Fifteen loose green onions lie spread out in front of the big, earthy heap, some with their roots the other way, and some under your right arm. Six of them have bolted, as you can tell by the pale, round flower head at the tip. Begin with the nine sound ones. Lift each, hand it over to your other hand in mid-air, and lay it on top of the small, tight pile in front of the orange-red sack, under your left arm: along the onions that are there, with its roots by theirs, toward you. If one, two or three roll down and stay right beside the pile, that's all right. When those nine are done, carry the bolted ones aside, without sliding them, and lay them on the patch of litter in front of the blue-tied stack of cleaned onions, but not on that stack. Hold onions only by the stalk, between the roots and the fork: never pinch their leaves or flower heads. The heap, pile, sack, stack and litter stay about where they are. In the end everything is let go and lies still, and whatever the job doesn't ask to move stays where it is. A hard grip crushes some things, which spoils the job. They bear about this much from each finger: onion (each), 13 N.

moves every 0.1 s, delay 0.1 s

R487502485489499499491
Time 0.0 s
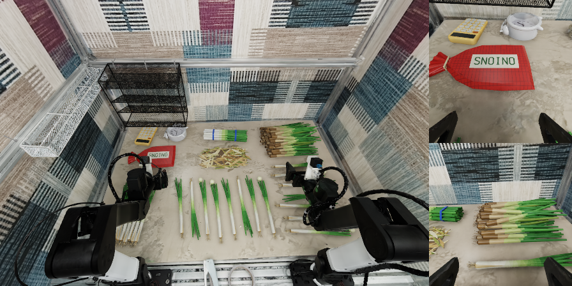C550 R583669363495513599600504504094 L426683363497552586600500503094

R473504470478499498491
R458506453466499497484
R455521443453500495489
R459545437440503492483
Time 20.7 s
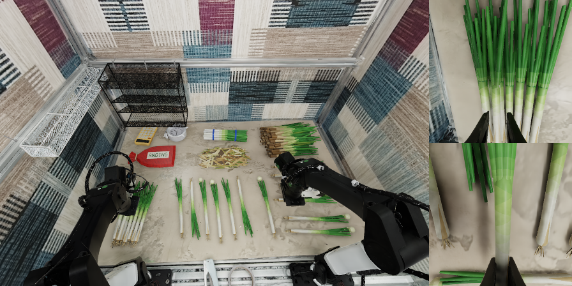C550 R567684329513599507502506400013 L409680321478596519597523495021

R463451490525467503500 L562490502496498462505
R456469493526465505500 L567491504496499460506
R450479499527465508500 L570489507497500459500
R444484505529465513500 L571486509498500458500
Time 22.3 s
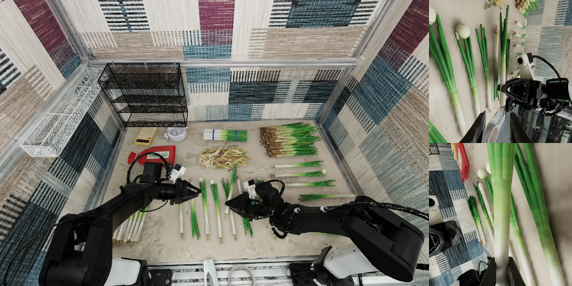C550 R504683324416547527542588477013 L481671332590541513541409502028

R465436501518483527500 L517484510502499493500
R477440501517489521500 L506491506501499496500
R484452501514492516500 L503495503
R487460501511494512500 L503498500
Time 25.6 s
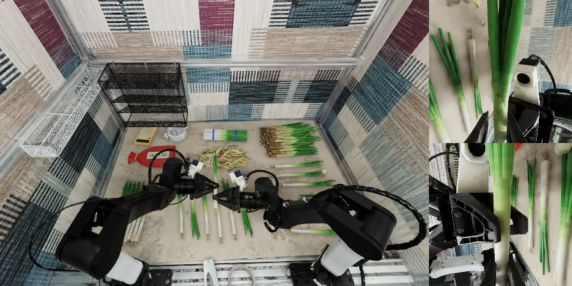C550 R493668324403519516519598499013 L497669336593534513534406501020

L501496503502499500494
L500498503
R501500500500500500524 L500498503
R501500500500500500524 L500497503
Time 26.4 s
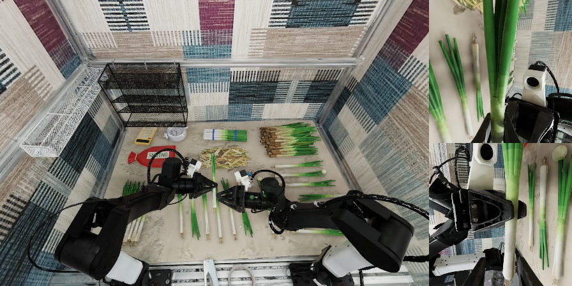C550 R499664323404519521519598500036 L494670338592536517537407502013

R582523508493534471500 L441494478500505529500
R588537512488538466500 L432507469498506538500
R594550513482541462500 L424525459493505544500
R598558510477542461500 L421534452490505547500
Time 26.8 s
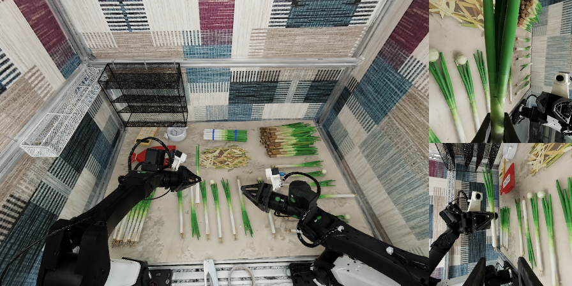C550 R522656327420530552533594496036 L477664340579557522559420496013

R601552508475541461500 L419534451491505548500
R602540507476541463500 L418529454493506548500
R602531504476540465500 L417524458494506548500
R602528501476539467500 L416522461495505548500
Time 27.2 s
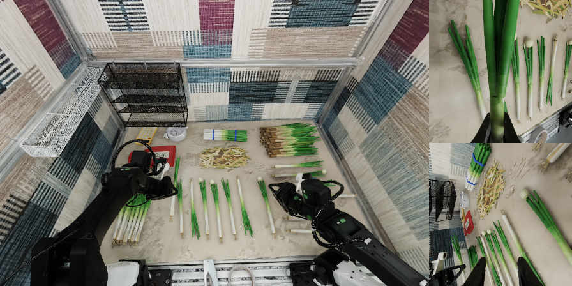C550 R551665332462560570551577462036 L453673331545587520589454498013

R602526498474538469500 L417522462494504546500
R600523498472537471500 L419524461494503545500
R597524497471535473500 L426522464493503541500
R594522497471534475500 L433518469494503538500
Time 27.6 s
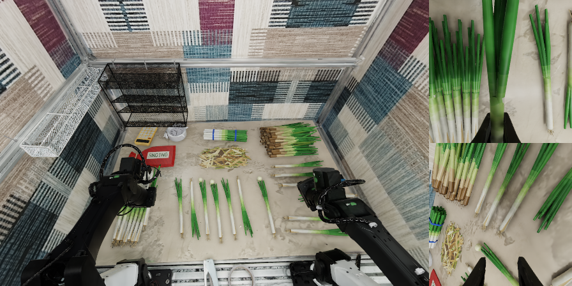C550 R582671336509579561544551427036 L429678324503598519600497497013

R590523496471532478500 L444513477496503528500
R587521496471531480500 L452510481497502519500
R578519496473528483500 L469506486498502510500
R570517494474525486500 L484504490498503506500
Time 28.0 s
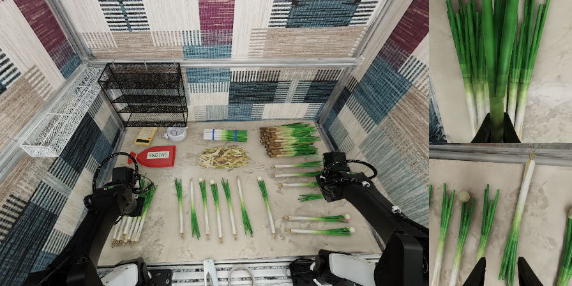C550 R610678339541587528521521405036 L412682319478596518597523497013

R556514492480518490500 L496504492497503503500
R547512491484512493500 L499505491497502501500
R528508488488507495500 L500505489496501500500
R514505490491503497500 L501506489496501500500
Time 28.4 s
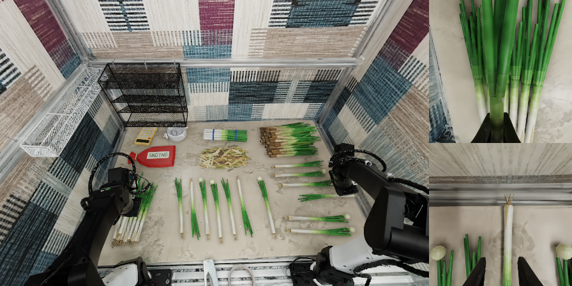C550 R628682340551586507504506400036 L410682319475595519596526495013

R505504491492501498500 L500505490497500500500
R502504492493501499500 L500503491
R502504492493501499500 L500501494
R502504492493501499500 L500500496
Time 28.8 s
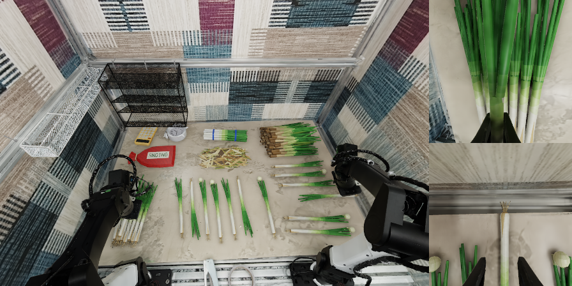C550 R630682339552585505502504400036 L410683317475595518596526494013

R502504492494501499500 L500501498
R501504493495501499500
R500502495497500500500
R500501497
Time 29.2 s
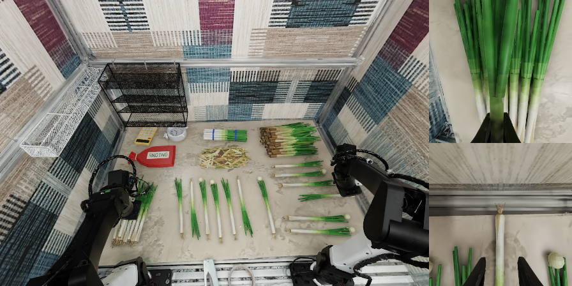C550 R631683337553585500502499400036 L410683317475595517596526494013

hold
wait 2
R501506503 L500505500
R503513505 L499510500
R506523507 L498516500
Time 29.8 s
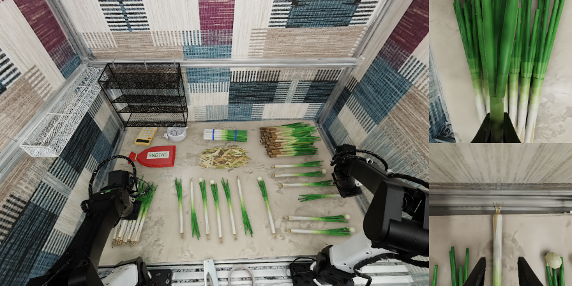C550 R631684337553585499502498400036 L410684316475596516596526494013

R508531509 L497519503
R508533506 L496519506
R508531503 L496517508
R506523502 L497511509
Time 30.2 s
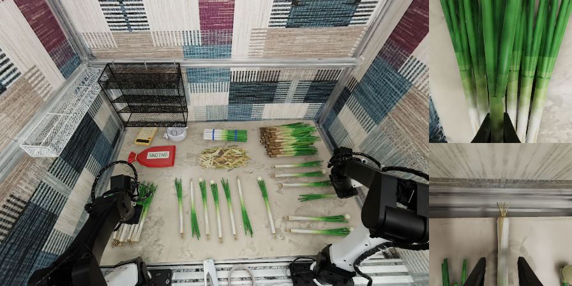C550 R633692339553585498503496400036 L409690314476596514597525494013

R505517503 L498508509503501500500
R502511503 L498504509
R500509501 L499502507
R499508499 L500502506
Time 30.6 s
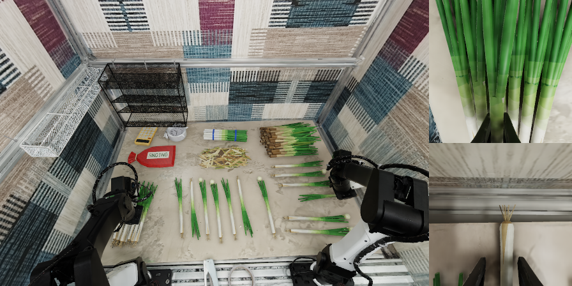C550 R635695340554584499503498400036 L408692315475596515596526494013

R499508497 L501501505
R498508496 L501501505
R498508496 L501502504
R498506497 L501501504
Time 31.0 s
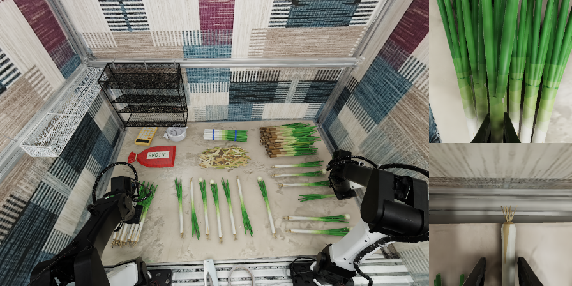C550 R635696340554584500503498400036 L408692316475596515596526494013

R499504499 L501501503
R499502501 L501500502
hold
hold
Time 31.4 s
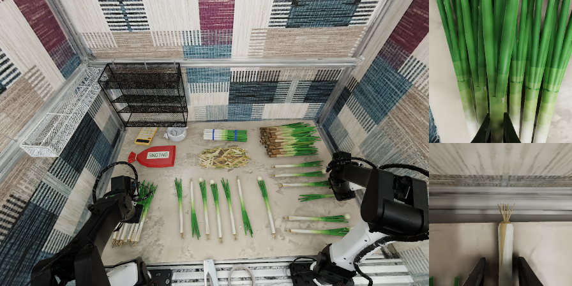C550 R634697339554584500503498400036 L408692316475595516596526494013

hold
hold
R500500499500500501486 L500500500500500500508
R500500499500500500486 L500500500500500500509
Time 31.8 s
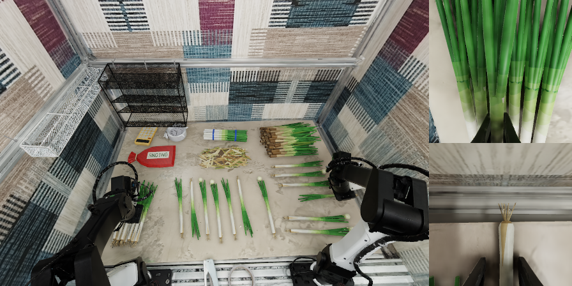C550 R634697340553585500503499400033 L408692316475596516596526494014

R500500498499500500481 L500500500500500501506
R500501497499500500488
R495489497499500500494 L501494499
R489478497 L502489499
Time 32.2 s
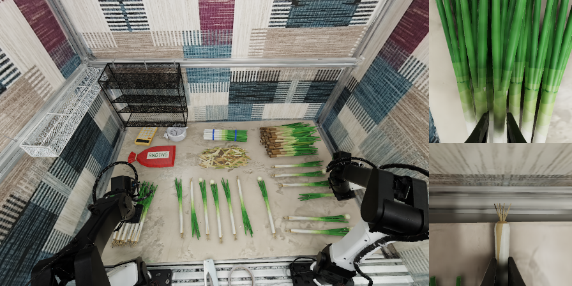C550 R634697340553585501503499400013 L408692317475596516596526494021

R482459497499499500500 L502482499
R477441499500498499500 L503474501
R476432507499484498500 L506468504
R476433507495472497500 L509468503
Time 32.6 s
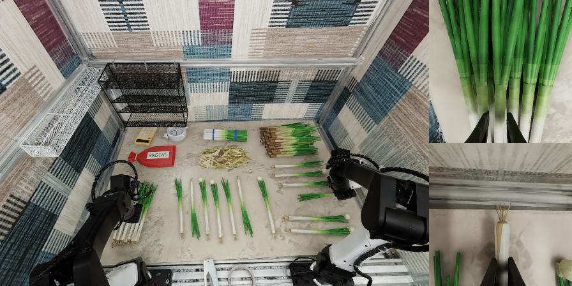C550 R629689338552586499506495400013 L409689316476596516596526493021

R474444507489462495500 L515471502500499498500
R471451511485456494500 L520475501499499495500
R468462523485453492500 L525480502498500489500
R467469532487452491500 L529484502498500484500
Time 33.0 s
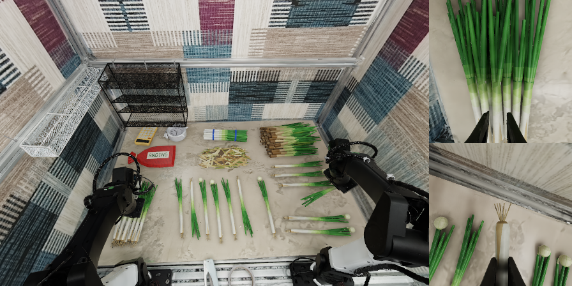C550 R621675341552585510540486410013 L413681319478596517597524491021

R463477531490452489500 L532489503498501481500
R459481528492452487500 L535492504497502479500
R455483521495452486500 L538493504497503478505
R453484512497452485500 L538492506497503477505
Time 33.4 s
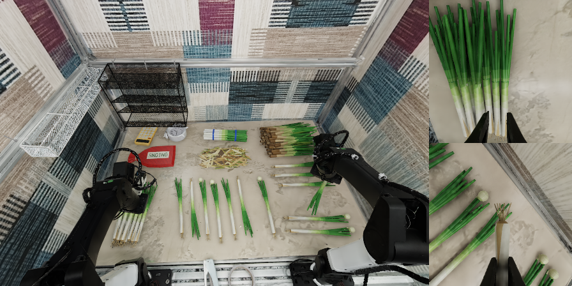C550 R608672349550584523577470443013 L421679321494599516599508489022

R454484504500453484500 L539491506497503477500
R454482502502454483500 L539490507497503477500
R454482501505454483500 L539489506497503476500
R453482502507454484500 L539489507497503476500
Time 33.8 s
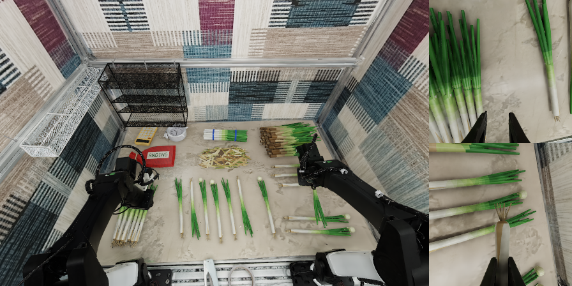C550 R592673347543581541590458489013 L431678323515598513598487485026

R453482501509454484500 L539488506496503476500
R451482502511454485500 L540488507496504476500
R449481502513454486500 L541487506496504476506
R447481502515454488500 L540487506496504476506
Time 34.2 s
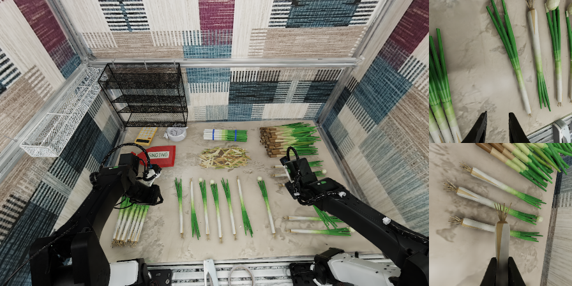C550 R578673343529575559578445531013 L441677326535593509593467482027

R444481502516453490500 L540486506496504476500
R441480502517453492500 L540485507495503476500
R439479501519452495500 L540484507495503476500
R437478500520451497500 L540484507494503475500
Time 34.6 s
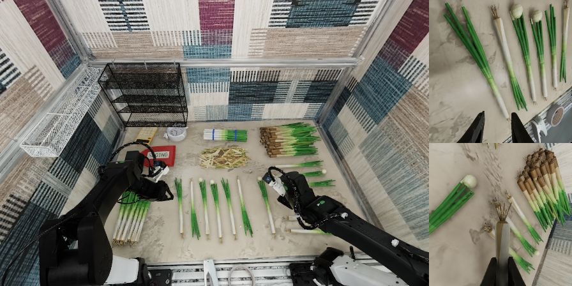C550 R564674339506568573548434558013 L451675328553584504583448480031

R435477498521451499500 L539484506494503475500
R432474497522450501500 L539483507494504475500
R430472496523449503500 L539482507494504475500
R430471494524448506500 L539481508494504475500
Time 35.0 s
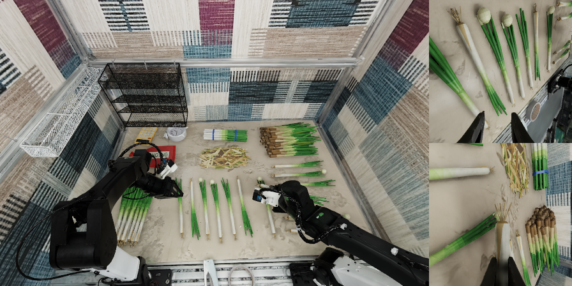C550 R549675337475562575515426566013 L461674330569572497570431481031

R429471491524448508500 L538481507494503475500
R429472489524447510500 L537481508494503475500
R430469487524447513500 L537481509494503475500
R431466486524447515500 L537481510494503475500
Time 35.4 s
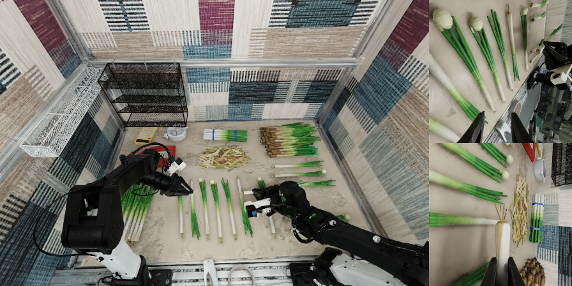C550 R531677334440554560486420558013 L471672332582556489554418483031

R432464484524447518500 L536481510494503478500
R431458484524447521500 L535480509494502480500
R432454486524447525500 L532480510496500485500
R435455484523447526500 L530481510497499489500
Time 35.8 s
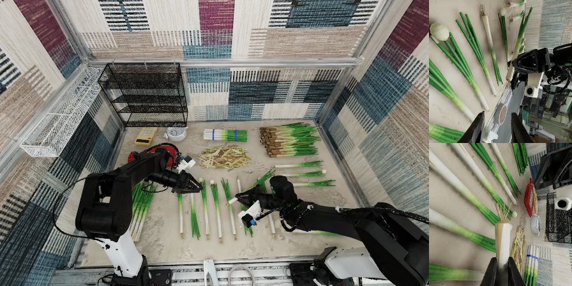C550 R514679330414543528470414541013 L481670334590541484539409485031

R442459481520450525500 L528484510497499493500
R449464478517453524500 L526485509497499494500
R466468478513466519500 L518486507497499495500
R481474481510477514500 L511487505498499495500
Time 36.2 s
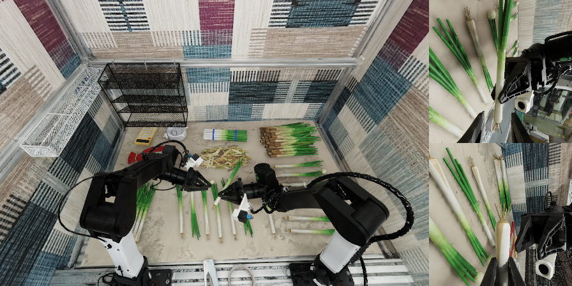C550 R497674329403524492475405518013 L489669336591537483535407487031

R493478486507487509500 L505488503498499496500
R494481492506491507500 L504488501499500496500
R494482495505494506500 L504488500499500496500
R494483496505495506500 L504488500499500496500
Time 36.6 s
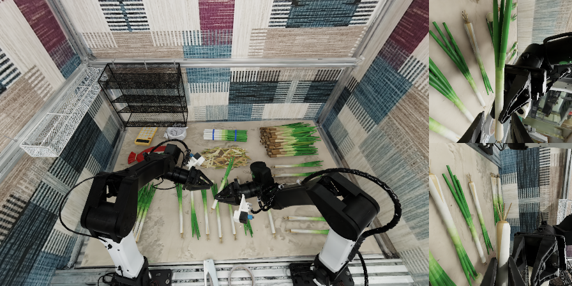C550 R495672326404519482478403512013 L490668337592536483535407489031

R495485497504496505500 L503489500500500496500
R496489498503497503500 L502491501
R498493500 L501493501
R499496501 L501494501
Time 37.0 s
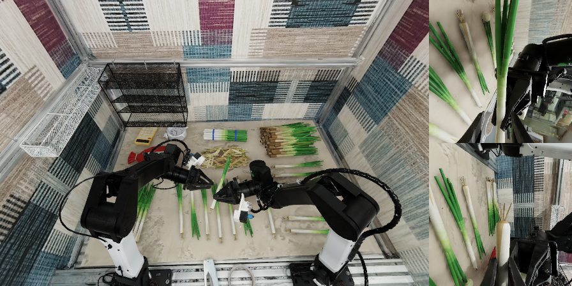C550 R494669325404516478482402508013 L491667337593533483532406490031

L500496500
L500498500
hold
hold
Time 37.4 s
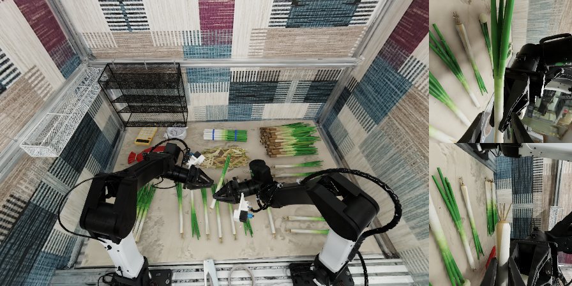C550 R493669325404516478482402507013 L491666337593533483531406489031

hold
hold
L506502500
L512504500
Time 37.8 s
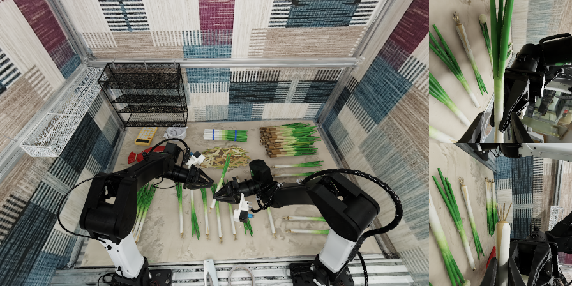C550 R493668325404516478482402507013 L491665337593533484531406489031

L522507498
L527511496
L523513496
L517513500499498502500
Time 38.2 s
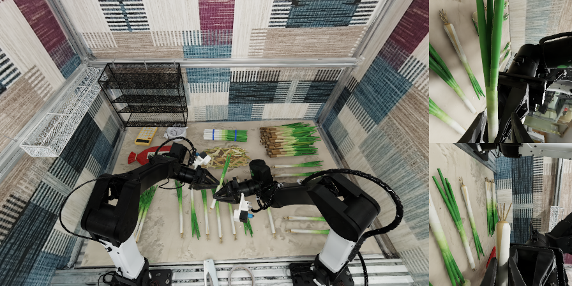C550 R493668325404516478482402507013 L498666336593531481530405488031

L508511503500497503500
L503510504500497503500
L500509502500498503500
L499510500499498503500
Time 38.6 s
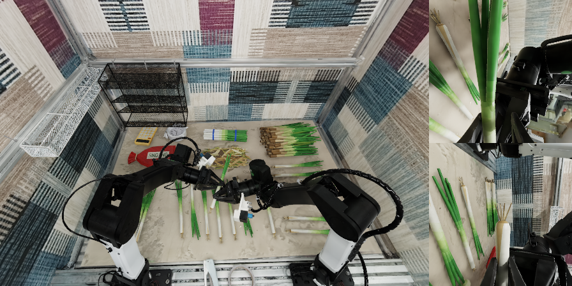C550 R493668325404516478482402507013 L501666337593531482529405488031

L499510499499499503491
L499510499500499503490
L500509498500499503483
L500506498500500502488
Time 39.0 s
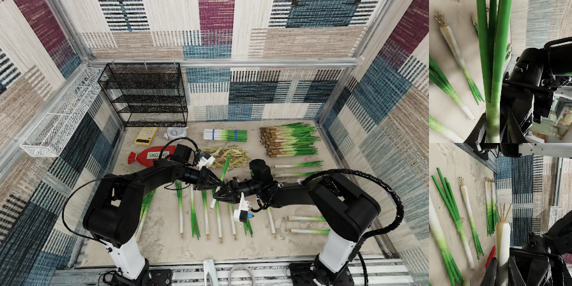C550 R493668325404516478482402507013 L501668337593532483531406489020

L501504499499500501494
L501501499
R500501500500501500524 L501501499
R501501500500501500524
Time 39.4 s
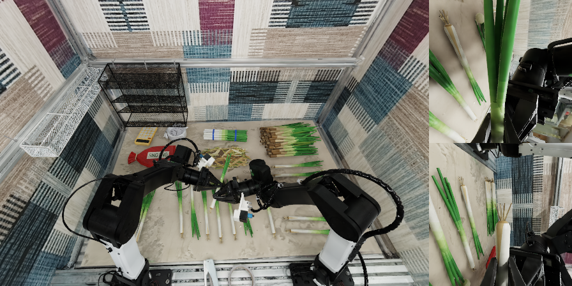C550 R493668325404516478482402507018 L501669337593533484532406489013

R513499503499506499513 L491498501
R526498506498510497500 L480495503500499501500
R533499508496523494500 L464493502504498510500
R534502511494534490500 L451491503508496518500
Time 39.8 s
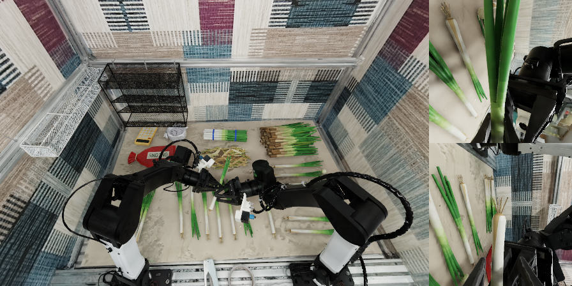C550 R497666326403517484482402506036 L499669335592535483534406490013

R530508512490542488500 L437494496512495529500
R528511516488547487500 L429498487513496536500
R529515519485550488500 L423507479512496541500
R533521522483552488500 L420516475509495544500
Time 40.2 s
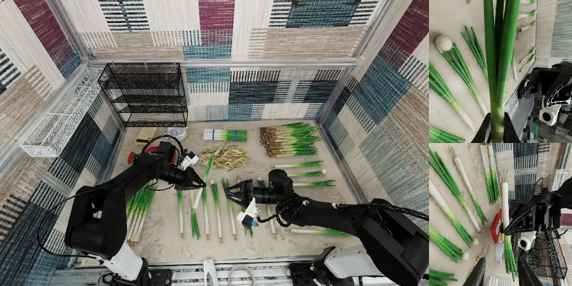C550 R505663327405524520479403516036 L481667336581559495557420483013

R537524523481554488500 L418524472507494546500
R540527523480555489500 L417528469505494547500
R543528522479555490500 L415528471504493548500
R546528522479556491500 L414525474504493548500
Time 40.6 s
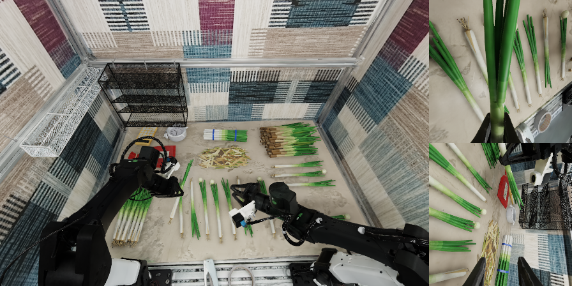C550 R512663330424535555484408537036 L459672329549587508586453480013

R547522522481556492500 L414522476504493548500
R546513521483556495500 L415519477504493547500
R546512518484556497500 L421516480503493544500
R548517515483555497500 L427512485503493540500
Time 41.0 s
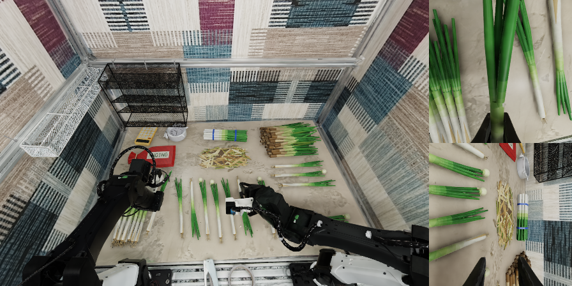C550 R521666334459550576503417556036 L436680321507599514599495485013

R549519511483555498500 L438507490503495530500
R550518508483554499500 L446504492503497521500
R549516504484553501500 L462500497503498513500
R550516503485553502500 L477498501502500508500
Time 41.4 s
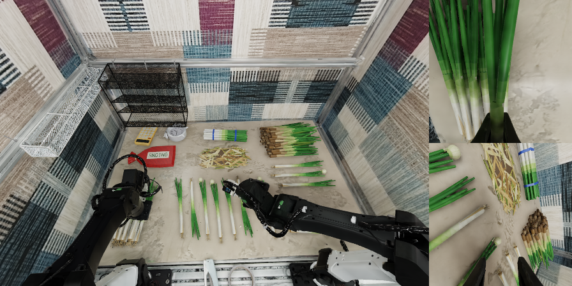C550 R529668338497563577534428560036 L419683316481597516597520490013

R551515501486553503500 L489498503501502505500
R551515500486553503500 L492498502500501504500
R549513498487552504500 L492499500500500503500
R547513496487551506500 L492499500500499503500
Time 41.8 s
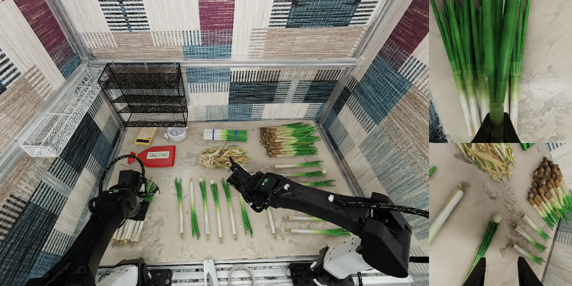C550 R538669342526574562566439544036 L417683316478596517597524489013

R544513493487550508500 L494499500
R542513492488550509500 L496499500
R539513491489549510500
R537514491490549510500
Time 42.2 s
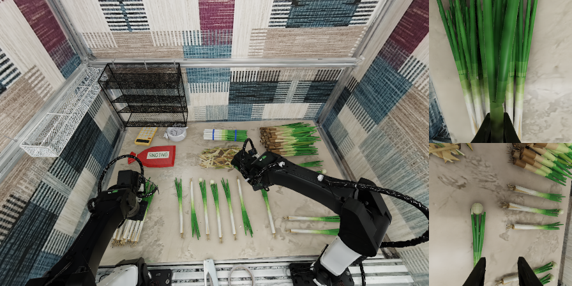C550 R549670345540583539588453509036 L415683316476596517596526489013

R535515491491549511500
R532516492492549512500
R530516492494548512500
R528517492495548513500
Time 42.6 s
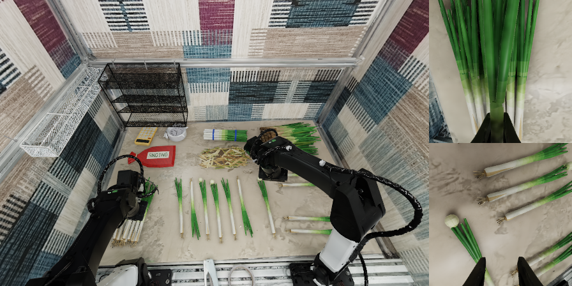C550 R558672347540590517588467467036 L415683316476595517596526489013

R527518493497548513500
R526519494499548513500
R524519496501548512500
R523521497502547511500
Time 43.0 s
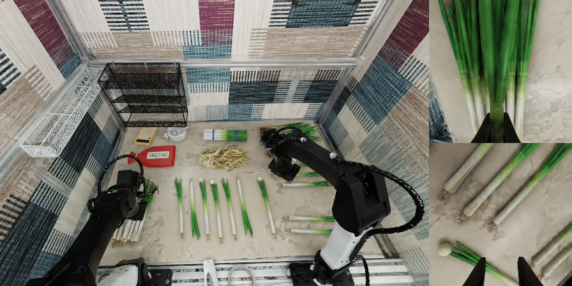C550 R567675349529596503567482428036 L415683316476595517596526490013

R523522497504547510500
R524522497505548510500
R525520499506541508500
R525516501506534506500
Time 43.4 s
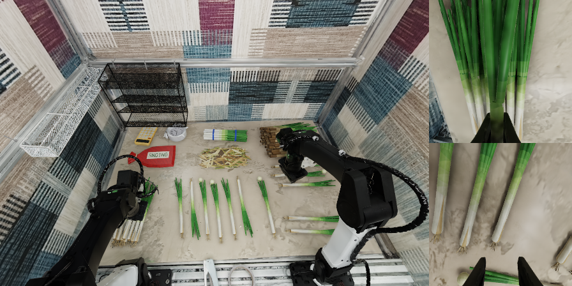C550 R575680351519598499529494405036 L415683316476595517596526490013

R517509499504522503500
R509505497501512501500
R504504494499506500500
R502504491497503500500
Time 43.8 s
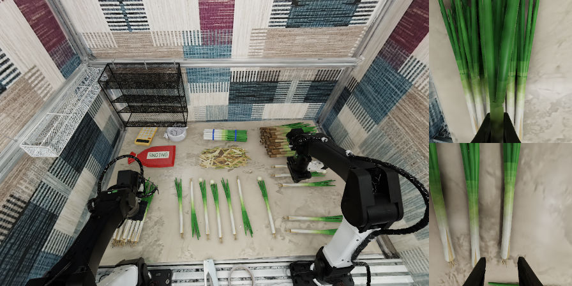C550 R580683353515599502507501400036 L415683316476595517596526490013

R503504489496503500500
R503504488496502500500
R503503489496502499500
R502501491497501499500
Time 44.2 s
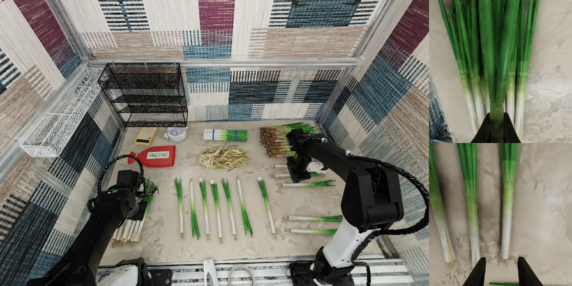C550 R580683353514599502505501400036 L415683316476595517596526490013

R502500494
R502500496
R502500497
R501500498
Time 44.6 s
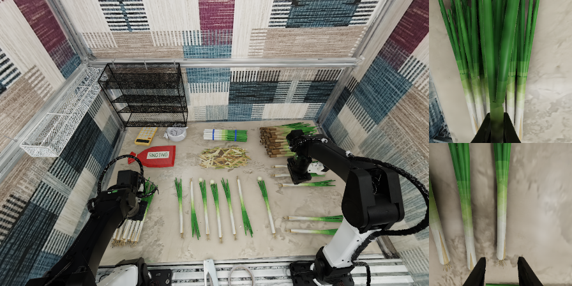C550 R580684351514599500505499400036 L415683316476595517596526490013

hold
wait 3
R502506502 L500505500
R502513504 L499510500
R502523506500501500500 L498517500
